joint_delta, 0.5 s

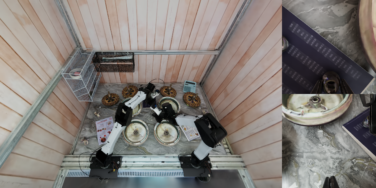R joints 31 98 45 10 -18 -13, 335 -43 58, 43 62 -65, 80 -60 -4, 0. L joints -33 150 138 -56 7 16, 482 -39 33, 24 -31 -92, -78 -63 1, 24. Camera -138 49 907, 64 1 -77, 0 -100 -2

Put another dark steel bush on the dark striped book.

R496470508539487497500 L502501499513500495477
